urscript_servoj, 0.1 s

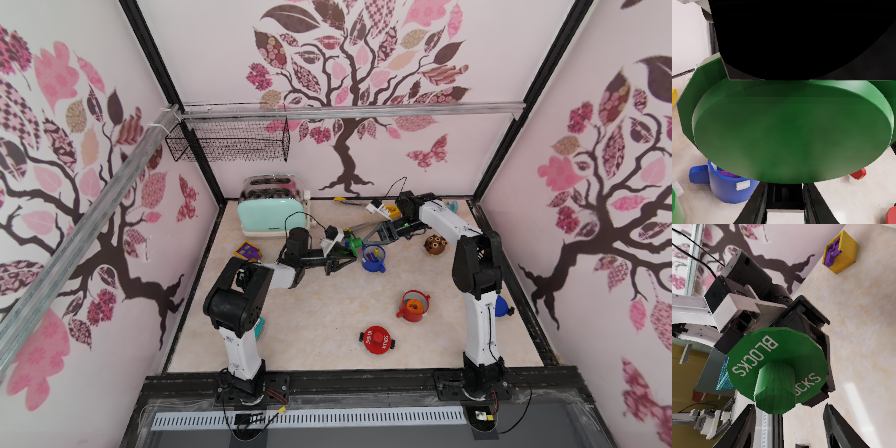R joints 17 126 109 -73 -76 -31, 363 -31 199, -27 93 -24, 54 -7 -84, 49. L joints -21 106 48 41 60 2, 342 19 150, 14 -98 -15, -96 -17 21, 22. Camera -139 68 879, 65 0 -76, -2 -100 -1
servoj([0.2888, 2.2029, 1.8949, -1.2793, -1.3207, -0.5357]) # right
rq_move(124) # right
servoj([-0.3709, 1.8511, 0.8361, 0.7070, 1.0537, 0.0410]) # left
rq_move(196) # left

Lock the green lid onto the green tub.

servoj([0.3209, 2.1291, 1.7921, -1.0518, -1.3284, -0.3622]) # right
rq_move(127) # right
servoj([-0.3709, 1.8476, 0.8388, 0.6990, 1.0496, 0.0401]) # left
rq_move(255) # left
